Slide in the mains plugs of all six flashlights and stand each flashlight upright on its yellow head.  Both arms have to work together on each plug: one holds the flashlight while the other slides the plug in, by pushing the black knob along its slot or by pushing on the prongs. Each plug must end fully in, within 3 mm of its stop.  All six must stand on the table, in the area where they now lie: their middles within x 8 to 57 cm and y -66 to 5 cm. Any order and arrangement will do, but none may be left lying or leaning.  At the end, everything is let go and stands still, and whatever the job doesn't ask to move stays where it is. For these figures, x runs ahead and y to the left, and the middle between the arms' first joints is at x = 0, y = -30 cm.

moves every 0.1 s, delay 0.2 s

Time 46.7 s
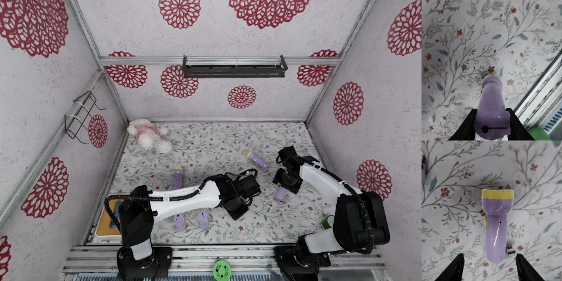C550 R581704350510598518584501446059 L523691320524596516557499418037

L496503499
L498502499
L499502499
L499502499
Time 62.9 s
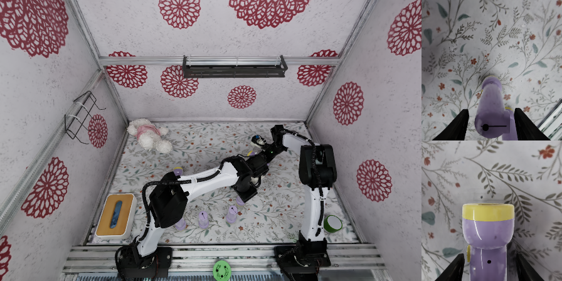C550 R562719395458590511566523571058 L534696338520597513554500416059

R500499500500500500460 L498485498
R500492499500500500460 L496470498501500500500
R499485498499501500465 L496456498503500499500
R493473493497504501465 L495455499507499498500
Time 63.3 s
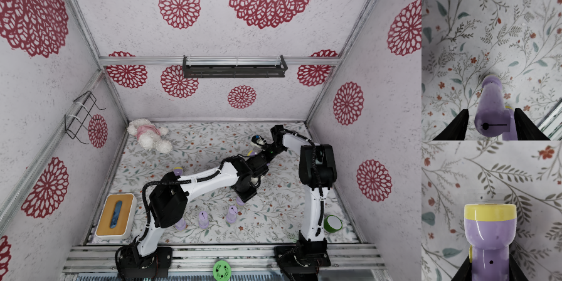C550 R562719395458590511566523571036 L533695338519597513554500416059

R488460489495507502465 L490461499510499498500
R483448486495509503490 L487465500513498498500
R486447491498508503490 L490472501511498498500
R483444490498510504490 L492474504514497497535
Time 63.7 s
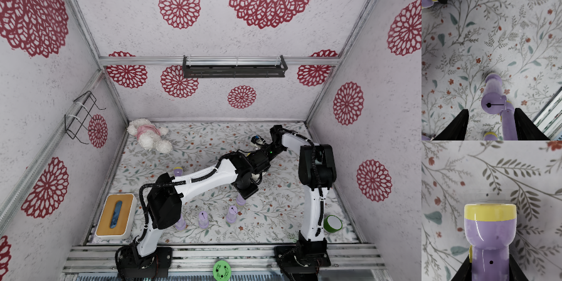C550 R559717391458590505570529566036 L532686338521596519554505416059

R479447486496513505490 L493476506517497496535
R476451481494514506490 L492476506518496496518
R472451477493516507490 L495471508520496494500
R472451475492518508490 L496468511522495493500
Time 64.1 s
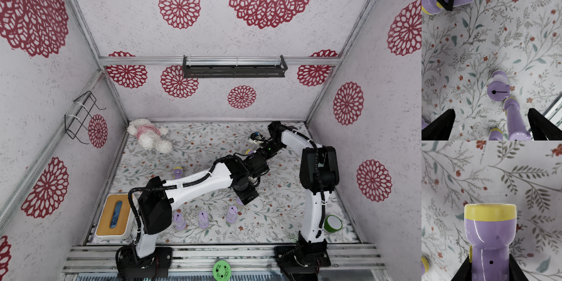C550 R554706387457590505576534556036 L529683337520594529554515417093

R476458476492517507490 L496471511521495493500
R476460474491517507490 L496471510521495493500
R475461473490518507490 L497471511522494492500
R477463475491516507490 L497472511521495492500
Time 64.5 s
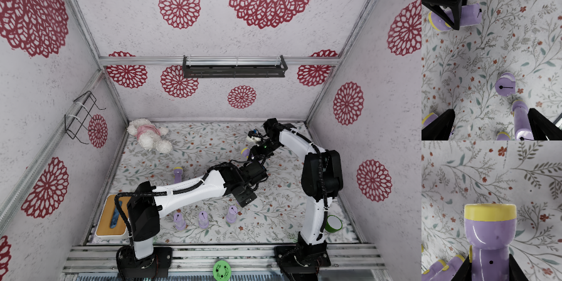C550 R547698381454589504581540543036 L527679338522588543554526420093

R475460474490518508490 L497470511523494492500
R474459473489519508490 L497469511524494491500
R480465478491516507490 L498471510521495492500
R481466478491517507490 L498470511522495491500
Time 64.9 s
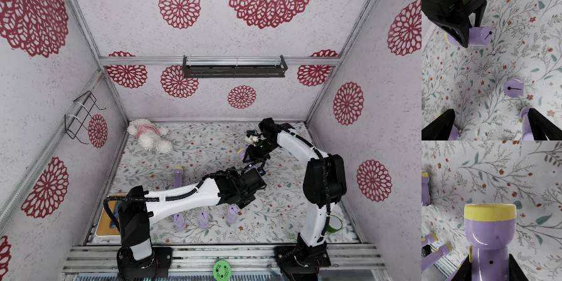C550 R538690373450587501585548521036 L526676339523577560557539428093

R483468480491518507490 L499470511523495491500
R486470482492516507490 L498472510521496492500
R486470484492515507490 L500471508521496492500
R488473486493515507490 L500471509520496491500
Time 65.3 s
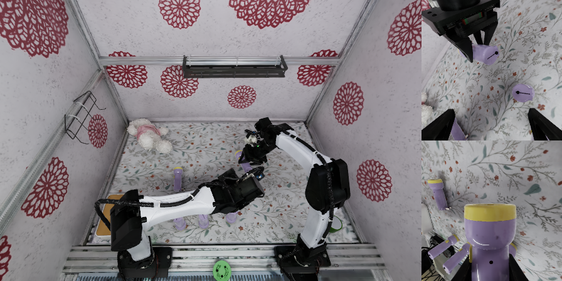C550 R533685368447585500585553504036 L525674339524567571559548435093

R489475487493514507490 L499472508520496492500
R491476489495511506490 L499473507517496492500
R492476492496511506490 L500472507517496492500
R492477493496512506490 L499473506517496491500
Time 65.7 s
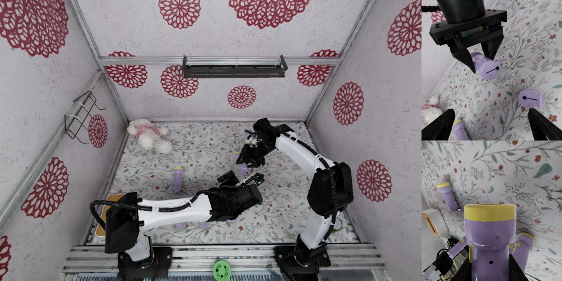C550 R529681364444583499582555485036 L524672340525553581560557444093

R492476493496512507490 L498474505518496491500
R493477494497511507490 L498474505517496491500
R493477496498511507490 L499473505516496491500
R494478497498510507490 L500472505516496491500
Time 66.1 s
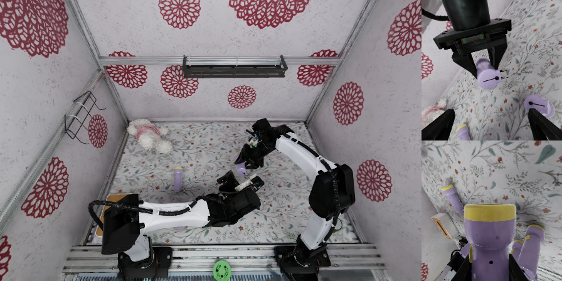C550 R528679362442582499578555471036 L524672341525542587561563452093

R494480497501507506490 L499473504513497491500
R495481499503504505490 L499474503509497492500
R496481499504502504490 L499476503506497492500
R497481500505500504490 L499477502505497493500
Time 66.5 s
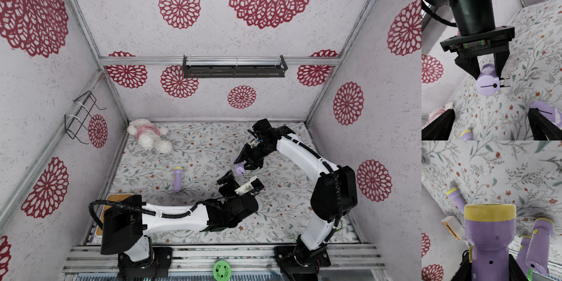C550 R527679361440580500574555461036 L524670342526533591562566458093

R497481500506500504490 L498479501504498493500
R497481500506499504490 L498480501503498494500
R498484501506499503490 L499483501503498494500
R498490501504499502490 L500490501502499496500
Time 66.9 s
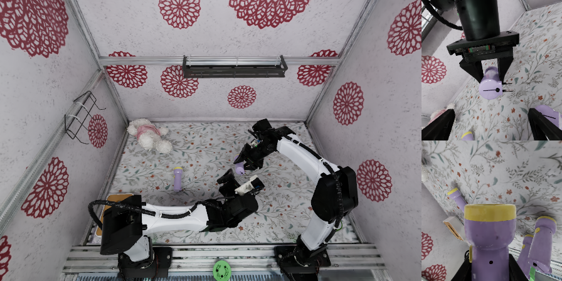C550 R526677361439579501573556461036 L524667342526530592565565461093

R499496501 L501495500
hold
hold
hold
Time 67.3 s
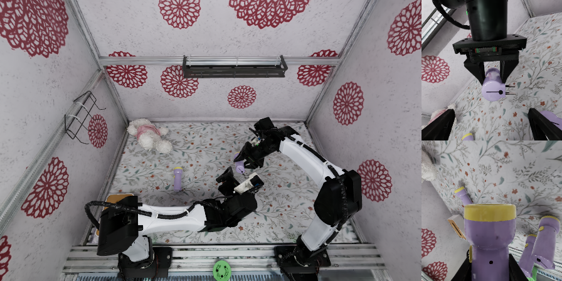C550 R526674361438578503572559463036 L524665342525527593568563463093

L505503510498500500500
L509505521496500499500
L515508529495500498500
L518516536494500500500
L517520527495502501500
L515519518496503502500
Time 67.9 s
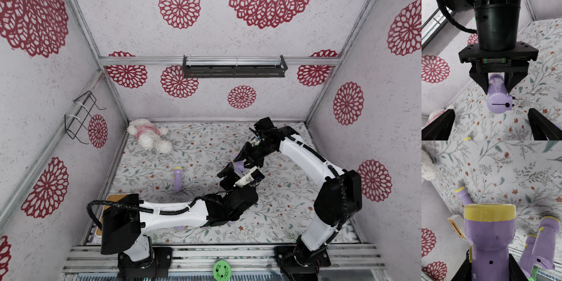C550 R526674361438578503572559463036 L526663349524528593571560464093

L511513509497504501500
L509509506498503501500
L507509505498502501460
L506510504498502501460
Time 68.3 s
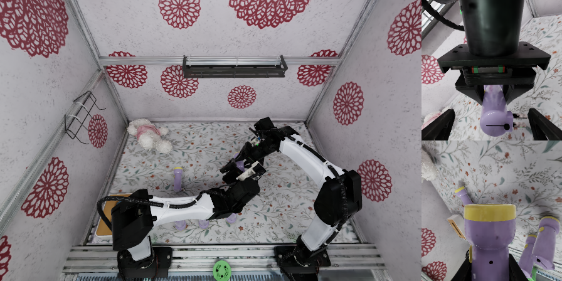C550 R526674361438578503572559463036 L528665353525529592570560462093

L506510505498502501460
L504508505498501501460
R502501499 L502506505499500501460
L503507503499500501464
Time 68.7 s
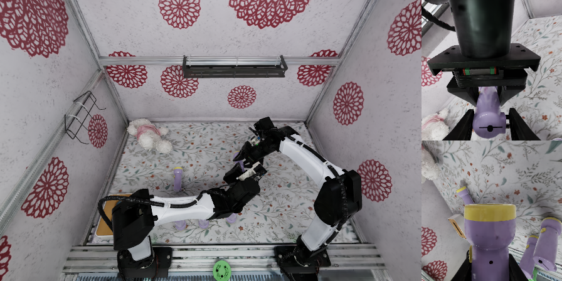C550 R526674362437578504572560464036 L529666353526530592570560461037

R500500498 L502507502499500501464
R499500497 L501506502499501501464
R497500496 L500505501
R497499496 L499505501
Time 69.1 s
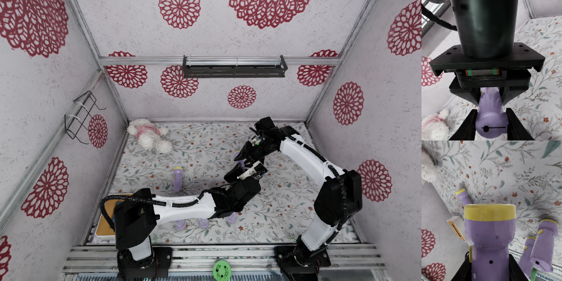C550 R527674362438578505572559464036 L530666354526530592570560461037

R497499496 L499505501
R497499496 L499505501
R497499496498500501524 L499505501
R497498497498500501524 L499505501
R502492497498500501521 L499504500
R512488503 L499498497
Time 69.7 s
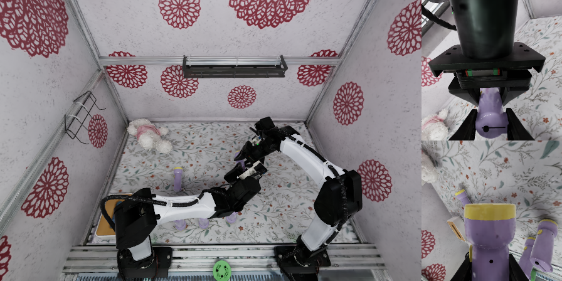C550 R525674360438578502572559463058 L530668355526532591569560459037

R522478503 L498497495500500499490
R530473502 L497498495
R528478503 L496498495499499500490
R520488503505498497500 L484505490494496498490
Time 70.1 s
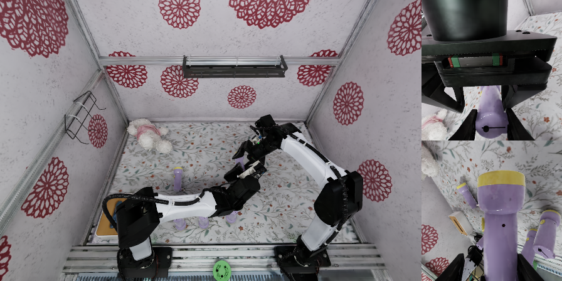C550 R528667360437577502571559462058 L530669355526532591569560459037

R513501500506496495500 L473510485488493496490
R511505502505497495500 L475507486490494495490
R506510506509496493535 L469506484488492494490
R503516507512495491535 L465508482486490492490
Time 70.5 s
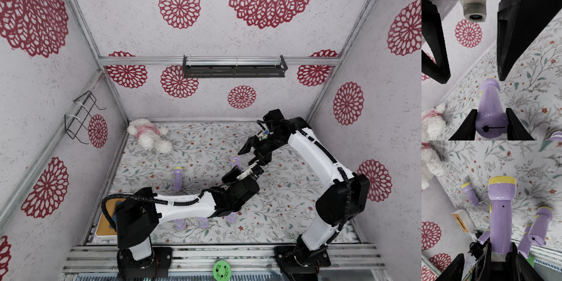C550 R531663360436577502572560465058 L525674353522540589569558457037

R501518509513495490519 L464509483486490493490
R501522511515495490500 L459513482484489493490
R500523515517495489500 L457515482482487493490
R502521515516496490500 L462512485484488494490
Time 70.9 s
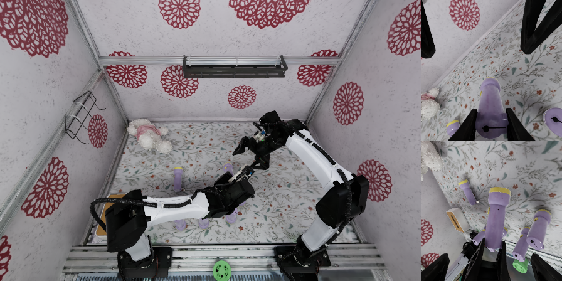C550 R528665358439579503576559474093 L517677349518551584575548455037

R500520516518496490500 L461513484482487494490
R500520518520496489500 L460516482480487494490
R497521517522495489500 L457517481478485494490
R496521518523494489500 L457517480476484494490
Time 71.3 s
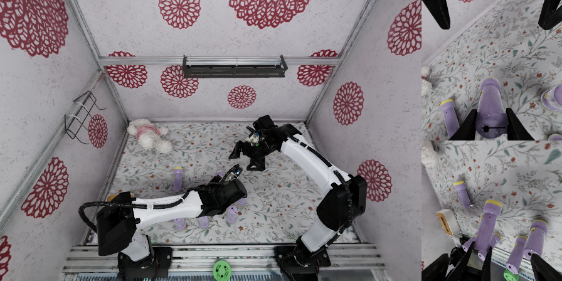C550 R526670358444582507581557484093 L509682346513563577581538455037

R496520519524495489500 L461516480475484494490
R497517520524496490500 L466514481476485494490
R500512521520498492500 L475508483482489495490
R500509521520498493500 L480504484483490495490
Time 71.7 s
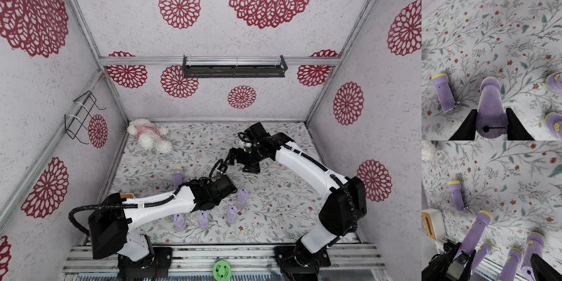C550 R521676357449585516586551502093 L496689342505580559590522462037

R500509520520499493500 L484500486484490495490
R501510516518499493500 L485498489485490495490
R501509516517499493500 L488495490486491495490
R502507518517500494500 L491496490487491496490
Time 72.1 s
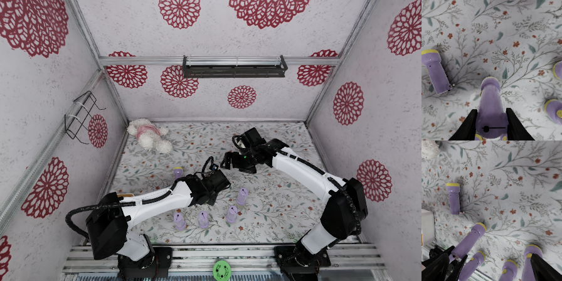C550 R518678358451584523587547512093 L492692339504588546593514467037

R502507517517500494500 L491497490486492497490
R503506515516501495500 L492498491487492498490
R503505516516501495500 L492500491487492499490
R503504516515501495500 L492501491487493499490
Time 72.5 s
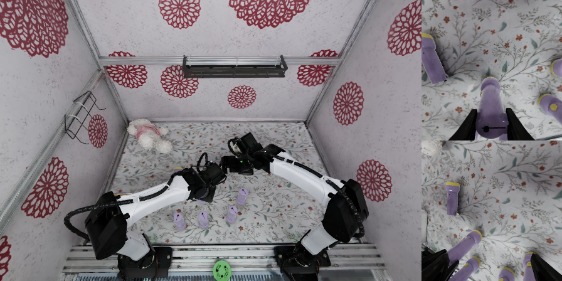C550 R516680358453583528588543520093 L490692338506593536596505473037

R505503517513502496500 L493499492491495500490
R507503516511503497500 L494497493494496500490
R509502516509504497500 L495497493497497501490
R509502515508504497500 L496496495498498501490
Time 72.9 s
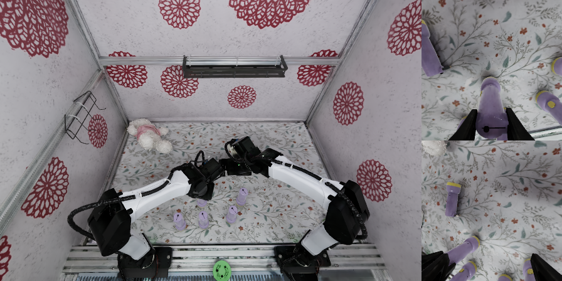C550 R514681358453582533588540526093 L489693337506596526597500478037

R508502515507503497500 L496496496499498502490
R508502514507503497500 L496496496
R508502512506503498500 L496496497
R506502508504502498500 L497497498
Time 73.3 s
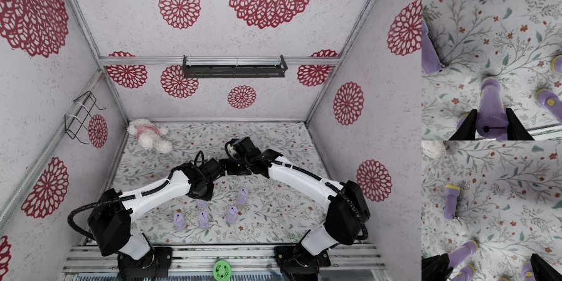C550 R514681359454581537589538526093 L489693336506597525598500479037

R504500506 L498498498
R502498504
R501499502
L499498502
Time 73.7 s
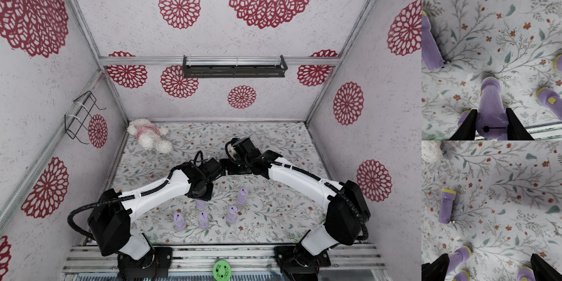C550 R516682361456581540590535527093 L488692335504597523598501480037

L500498502
L500498502
hold
hold
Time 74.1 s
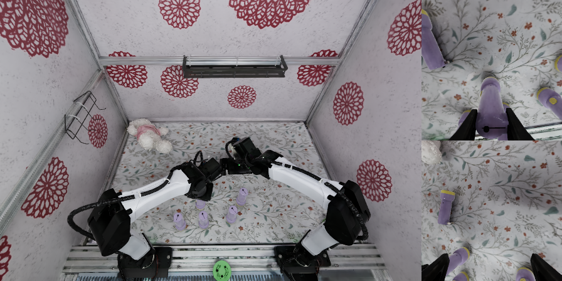C550 R516682361457580541590535526093 L487692336504597524598501481037

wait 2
L501502500
L501504500
L501506500
L500508499
L499509499
L498510498
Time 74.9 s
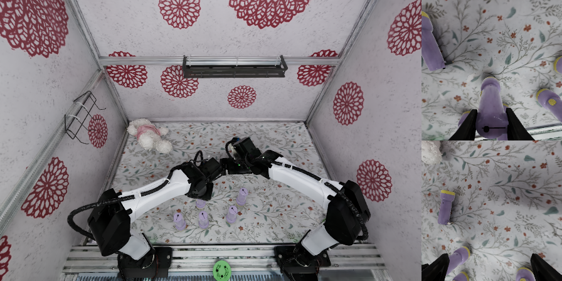C550 R516682361457580541590535526093 L488692336504597525598500481037

L498508497
L498508497
L498507497498500501523
L498507497498500501523
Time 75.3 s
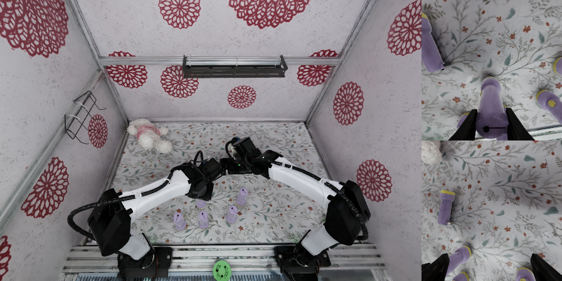C550 R516682361457580541590535526093 L488693337505597525598500481037

L498506497498500501521
L498506497
L499504498
L500502499
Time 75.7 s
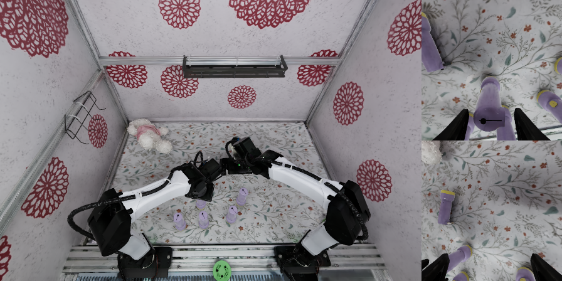C550 R516682361457581541590535526093 L488694336504597525598501481059

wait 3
R500497495503499499500 L500494498
R500494490506499498500 L500487497
R499488479512497496500 L499475498
R499486470517495494500 L498464501501499499500
R499487470520494493500 L490477512502496499500
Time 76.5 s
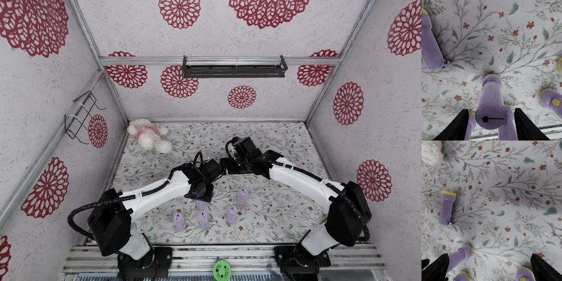C550 R516679359457579543590534528093 L487692336503597524598501481059

R501488476522495492500 L481494521503494499500
R503493488518498493500 L479503521502494499500
R503496492517499493500 L478509524503495499500
R503496494517499493500 L479512526505496498500
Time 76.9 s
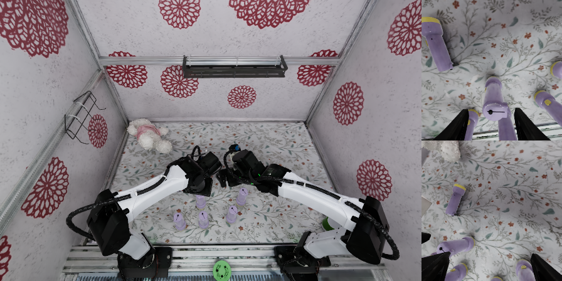C550 R514674348456573553588523541093 L484688341503597525599501487059

R503497493517498493500 L478514529506495498500
R502495492518497493500 L476515530507495498500
R503494494519497494500 L476514531508495498500
R503494495519498494500 L475514531508496498500
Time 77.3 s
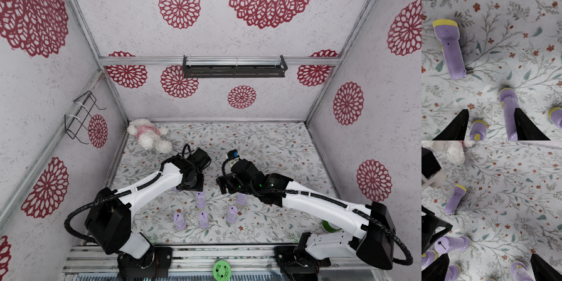C550 R514672345458567561588512547093 L476694347501596527600501495059

R502495497518498494500 L474513529508496499500
R501495499517498495500 L476511526508497500500
R502497500515499495500 L480509522507497500500
R502498501513499496500 L483508519506498500500
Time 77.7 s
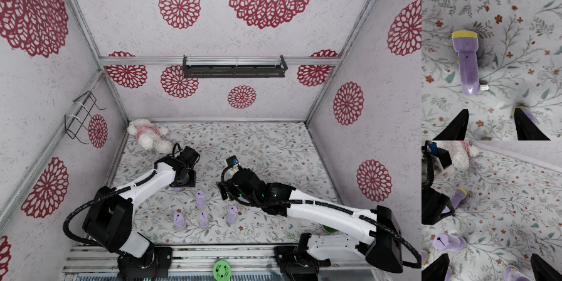C550 R514671343458559569586500551093 L467700354500595531600500502059

R502498501511499497500 L485506516505498501500
R502499501508500498500 L489505512504499501500
R501500500507500498500 L490504510503500501500
R501501500507500498500 L490504509503500501500
